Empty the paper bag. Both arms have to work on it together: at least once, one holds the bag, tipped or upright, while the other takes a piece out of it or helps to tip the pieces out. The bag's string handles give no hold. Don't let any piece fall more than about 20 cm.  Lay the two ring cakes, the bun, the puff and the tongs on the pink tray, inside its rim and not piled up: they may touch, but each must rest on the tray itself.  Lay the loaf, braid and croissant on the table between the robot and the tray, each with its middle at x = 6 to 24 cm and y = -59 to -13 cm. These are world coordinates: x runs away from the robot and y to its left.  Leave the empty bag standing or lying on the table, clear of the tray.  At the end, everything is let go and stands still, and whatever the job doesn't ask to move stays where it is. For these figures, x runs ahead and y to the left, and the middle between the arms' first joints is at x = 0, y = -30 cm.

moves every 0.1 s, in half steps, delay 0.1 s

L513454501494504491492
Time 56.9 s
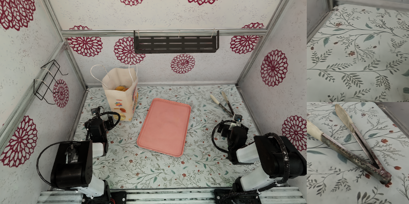C551 R605699380530529591595493470094 L417693384468533589594503533094

L527410500488506484492
L536362504486510479488
L544352502483512473492
L549392496468514469488
L550422492457514467492
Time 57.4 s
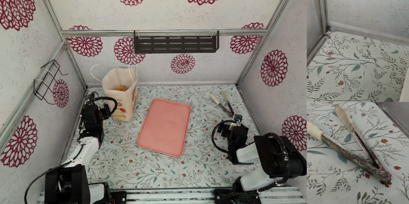C551 R605699380530529591595493470094 L420666387473533591595494530077

L547432513455516468486
L542430537457516467490
L533464543462512472487
L525496533468510479492
L516514517475506483500
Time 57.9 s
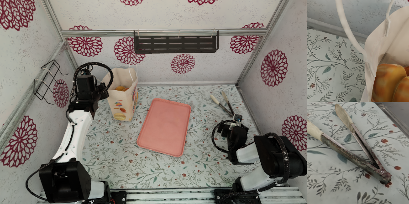C551 R605699380530529591595493470094 L426646396487551585595483524057

L512506516483506488500
L509490518491504490500
L508482517496504493500
L506482515499504494500
L504482516
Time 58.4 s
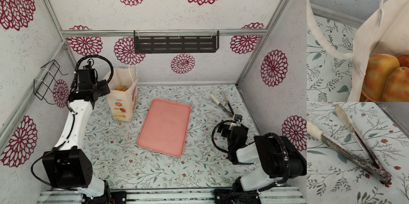C551 R605699380530529591595493470094 L428648400493560580595479523055

L504482517499502496500
L503480520
L501484514499502496500
L502486508
L503490503
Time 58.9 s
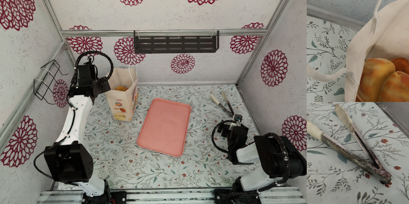C551 R605699380530529591595493470094 L428646403495561579595478523055

L500488502
L500488502
L499486504
L499488504
L499492502
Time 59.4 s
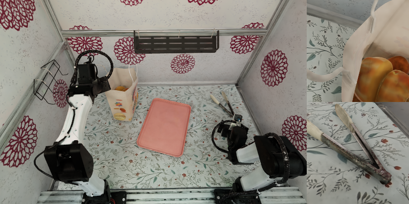C551 R605699380530529591595493470094 L429645403496561579595477522055

hold
hold
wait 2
L491514515
L484528529502498501500
L482542544
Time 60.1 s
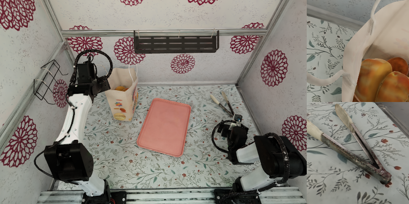C551 R605699380530529591595493470094 L428646403496561579595477523055

L486544551
L492548551
L495548548
L498540542
L499532537
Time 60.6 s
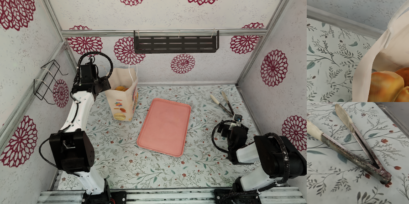C551 R605699380530529591595493470094 L426654412496562579594477524055

L500518525
L499508515
L502500508504500501460
L501496506504500501460
L501498504502500501464
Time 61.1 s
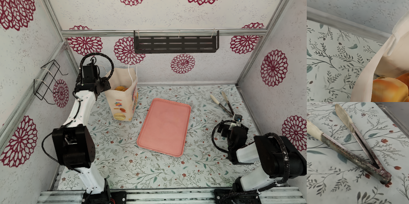C551 R605699380530529591595493470094 L426657416496561579594476523026

L500508498499500502484
L499510496497500503494
L499512496
L499510496
L497512497
L498500490
L497492486
L498482482
L499472478
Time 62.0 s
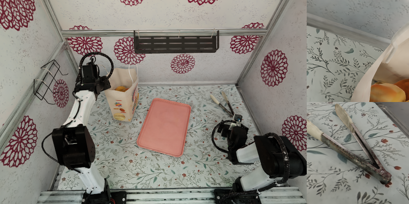C551 R605699380530529591595493470094 L426656416497559580594475522004

L500462473
L499452471
L500454473
L503456477
L503458481
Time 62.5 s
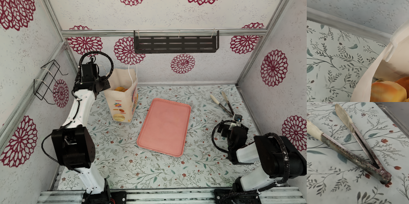C551 R605699380530529591595493470094 L425655415496562578594477524004

L502458485
L502458485
L503458487
L503460489506500501497
L505464497508500500497
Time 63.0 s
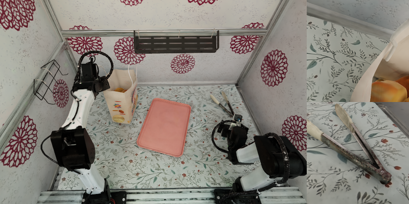C551 R605699380530529591595493470094 L425655412495564577594478525004

L503466505512500497497
L503470512512500497497
L503470514514500497497
L503472514512500497497
L501476512512500497497
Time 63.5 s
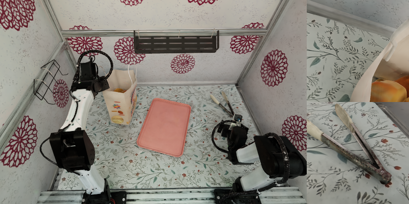C551 R605699380530529591595493470094 L425653411494565576595479525004

L501478512512500497497
L502482510510500498497
L504488507506500499497
L505496503
hold
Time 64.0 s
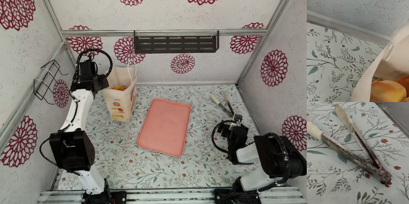C551 R605699380530529591595493470094 L425650412494561579594478524004

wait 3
L518486491502508510497
L533472484507516521497
L548460476510522533497
L551460473511524538497
L545476474509522543497
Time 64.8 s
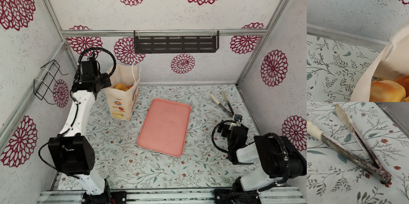C551 R605699380530529591595493470094 L431643410497556583597483515004

L538492478507520546497
L534506479505518546497
L534510479508518548497
R479494522503492512500 L533508482510518547497
R457490543508482525500 L533504484511518547497
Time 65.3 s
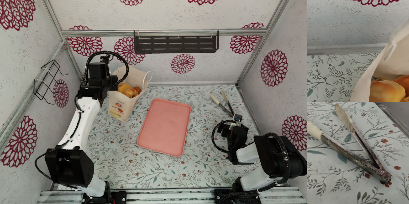C551 R605699379530529591595493470094 L443638404500549587600504498004

R460488545508484525500 L519504493509512537497
R446482557512478532500 L517506494510510539497
R437482561511476536500 L521510493510512541497
R445484553510478531500 L515514494509508535497
R437482555511476534500 L520514491509510537497
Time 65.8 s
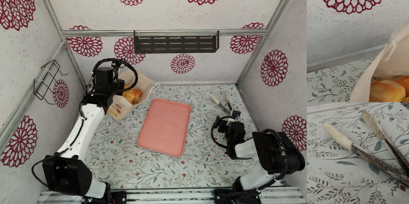C551 R598697388516528594598509480094 L451637400503543590596523486004

R431482554510474539500 L522512490512512540497
R444484547508478533500 L515512494511508534497
R436476549509476535500 L519512493511510538497
R430476550508472539500 L523512492514510540497
R417474557507466546500 L532516488515514546497
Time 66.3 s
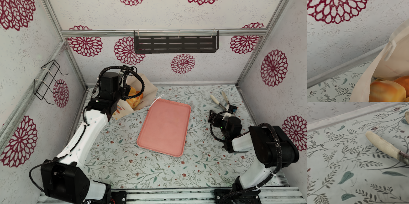C551 R589696396499526596596528494094 L458637397507538592590538478004

R410474559506464548500 L535518485516516548497
R408474552504462549500 L534518488518516549497
R405472548502460549500 L532518488519516551497
R405472542499460548500 L532520488519516551497
R406472537499460548500 L534522488521516551497
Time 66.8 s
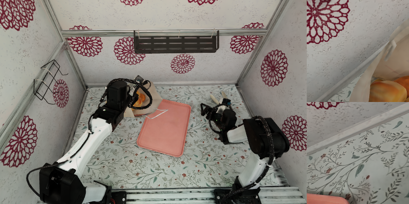C551 R574694406473521594584553512094 L468640392514533593575558468004

R405472532495458547500 L534526488521516551497
R406474527494458545500 L534530488521516552497
R409472522492456543500 L534532489521514552497
R409474516490456542500 L534534488523514552497
R412478511487454540500 L534538488523514550497
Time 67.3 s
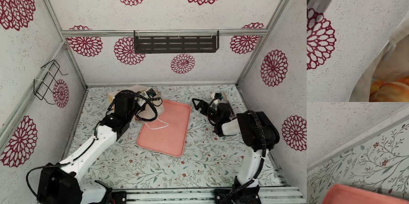C551 R558692413447515584562574526094 L479646387523529593553576463004

R411478507487454538500 L534540488525516550497
R414482501484452537500 L534540488525516550497
R415484496482452535500 L534542488525516552497
R420484491481452531500 L536544487525516552497
R421484489480452530500 L536548489525514552497
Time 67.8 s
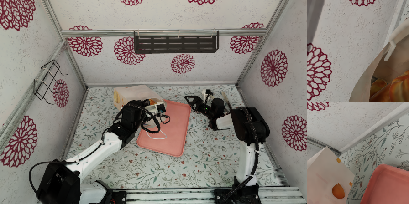C551 R543691415425509565536589529094 L489654382532526591528589464004

R426488483478450528500 L537550491525514552497
R429492480475450525500 L539554492523514552497
R434498475474448521500 L537554491521514552497
R436500473474448519500 L537550491521514552497
R437504468471448517500 L520540497519508543497
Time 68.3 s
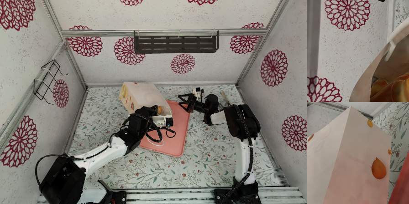C551 R531690413409503541513596523094 L499660377541524588503596472004

R436508466468448514500 L503534505514500534497
R431506472476458510500 L490530511510494524497
R425502479482468509500 L488530511507494521497
R425498488489480505500 L488532511505492519497
R431498496495488503500 L488534511505492519497
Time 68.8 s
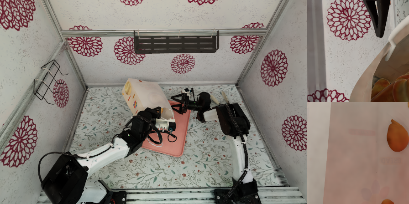C551 R518691409401500516501600509094 L502660376543523587493597478004

R453498503498494500500 L488530509504494516497
R464502511 L491518504503496512497
R470506513 L497502503503498505497
R468510514 L499494502
R467510510 L500494502
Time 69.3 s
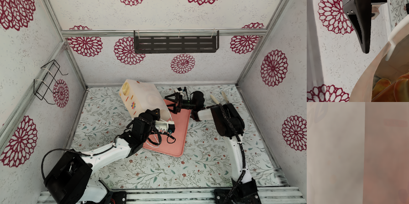C551 R510690408401499511500600509094 L500665377539525589486597479004

R474510511
R482506511498504500460 L504502499
R491506513500504500460 L503502497500500500497
R494504510502504500467 L503502495502500501497
R494504508504504499487 L504496493
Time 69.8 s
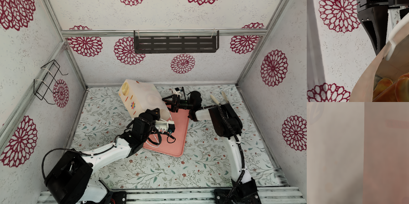C551 R507690408401499511500600509053 L500665377538525589485597480004

R493502506506502499493 L508496490506502501497
R495498503510502500500 L509496487508504500497
R495494503514502499500 L511496485511504501497
R494492501516502500500 L511496485513504503497
R494492501515502501500 L510492489511504501497
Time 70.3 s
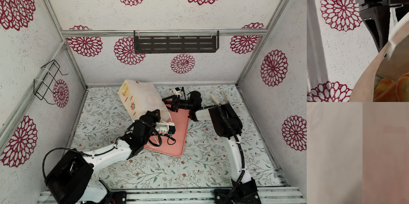C551 R507690409401499512500599511043 L501666375537523590483597483004

R494492501513502501500 L509490494508504500497
R494494501508502500500 L507490496505504497497
R494496501508500500500 L507490496503504497497
R494496501506500499500 L507490496
R494496501 L508490498
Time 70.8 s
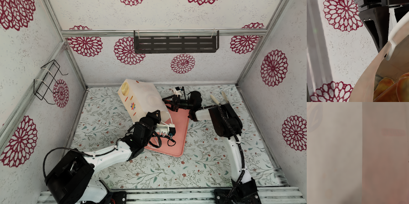C551 R507689409401498512500599515043 L501666375537521591481597485004

R494498501 L508492498
R494496501 L508492498
R494498501 L508492498
R496498499 L506492499
R496498499 L506492499
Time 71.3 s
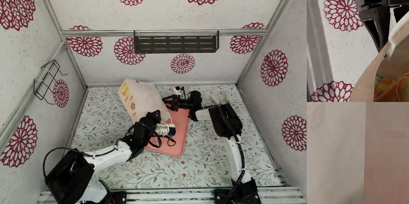C551 R507689409401498513500598518043 L501666375536521591481597486004

L505492497
L506492499
L506492499
L506492499
L506492499
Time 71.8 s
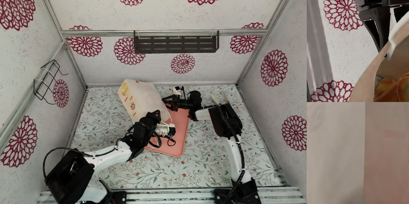C551 R506689409401498512500599517043 L501666375536521591481597486004

R497492497509502502500 L510494489510502500497
R497486495517502502500 L514498482517502504497
R498480492525502502500 L517498475522502507497
R502476491532504503500 L520498474525504508497
R505474488533506502500 L520496474527504508497
R507472486533506502500 L522496474527504508497
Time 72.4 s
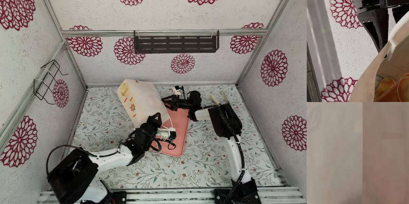C551 R506688409401497512500597526043 L501668372535514593476597494004

R508472484532506503500 L522496474524506506497
R508474482532506503500 L522494472522506507497
R509476477530504503500 L524496471522506507497
R511478477530504503500 L525500469522506507497
R511482477528504503500 L524502471520506507497
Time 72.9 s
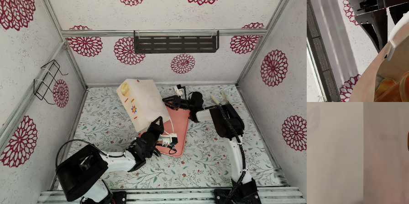C551 R507685407401494514501591541043 L504669367534503594470595507004

R510484475525504502500 L524502471520508507497
R508484475523504503500 L522500474518508506497
R509484477523504503500 L521500476516508506497
R507488478521502501500 L519498479514508505497
R505492480517502502500 L520500481512508505497
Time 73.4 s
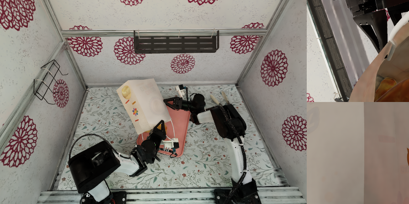C551 R509682404402491516501585552043 L506671363533495594466593517004

R505498480513500501500 L518502483509508504497
R504504483508500500500 L517506486507508504497
R504510483 L516506488503510503497
R502510485 L514504490502510501497
R504508499 L516502506500510502497
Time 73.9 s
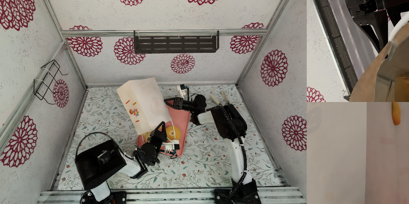C551 R509680403402489517501581559043 L506671362533491594464591522004

R506508515 L519502520500510502497
R509508529 L521504534500510502497
R511512538 L527504543500510502497
R514526542 L530514546497512505497
R516538541493498496500 L530524546494512510497
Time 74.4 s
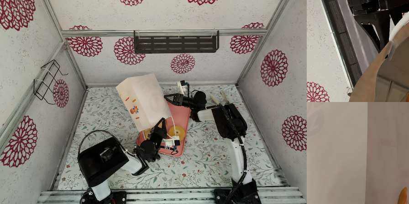C551 R509675408403486518500578562043 L506668366532486594467591525004

R516542541491496496500 L528526547492512510497
R516542541491496496500 L530526548492512510497
R516546541490496494500 L530526548492512510497
R518550541486496495500 L531530550490512511497
R518552541486496493500 L530532548490512511497
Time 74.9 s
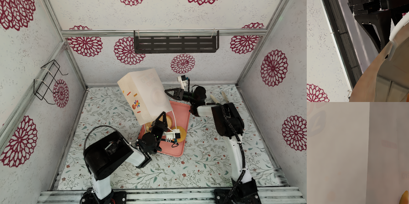C551 R510673417403485518500576565043 L508667375532484593467591527004

R517552543486496495500 L531532550488510511497
R517552543484496494500 L529532551488510511497
R517554543484496496500 L529532551488512511497
R517554543482494494500 L529532551488512511497
R517556543483494496500 L529532551488512509497
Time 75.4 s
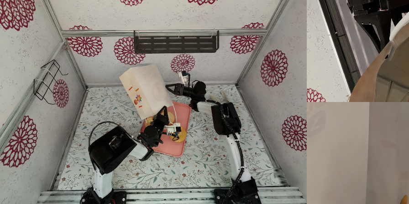C551 R512673426403485518501575566043 L509666383532483593467590528004

R516556541482494494500 L528534549486512510497
R515556535482496494500 L527532543486512510497
R513558528482496494500 L526532537486512510497
R513558518483496496500 L523534527485512508497
R512558516484496496500 L523534525485512508497
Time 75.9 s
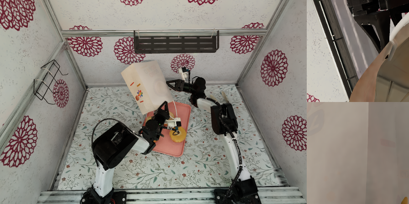C551 R513672433403486517501576566043 L510666391532483593466590528004

R512558516484496496500 L523534525485512508497
R513554519484496496500 L523532527487510507497
R513552519486496495500 L523532527487510507497
R513554518484496496500 L523532527487510507497
R511556512484496496500 L522532521487512507497
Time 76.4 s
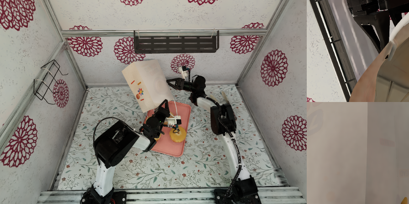C551 R513673436403486518501576565043 L511666394532483593465590528004

R510556508485496498500 L520532516485512508497
R509556504487494497500 L519532512485512508497
R509554502487496497500 L521532509485510506497
R509552502489496497500 L521530509487510505497
R511550501489496497500 L521528509487510505497
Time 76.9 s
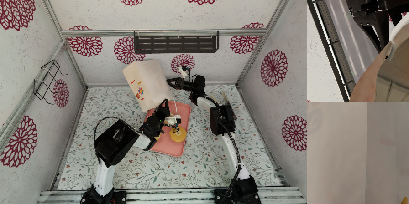C551 R514673437402486517501577564043 L511667395533484593465589528004

R508548500489496497500 L518528508489510505497
R503538497491496498500 L516524504491510504497
R499520496 L513512501495506503497
R495504495 L510502498
R494496493 L510496498
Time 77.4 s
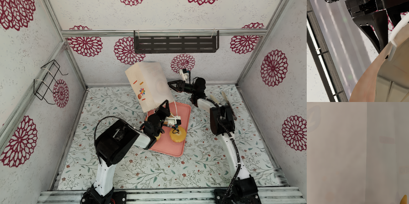C551 R516680438402488518501580559043 L512671397536490593463590523004

R492494494 L507496496
R492496494 L507496496
R492496494 L505496497
R492496494 L505496497
R492496494 L505498497
R492496494 L505498497
R492496494 L505496497
R494496493 L505498497
R494496493 L505498497
R495496495 L505496497
R517498492 L505498497
R538500489 L505498497
R564504484501498498513 L503496497
R584496481503498497513 L500488498
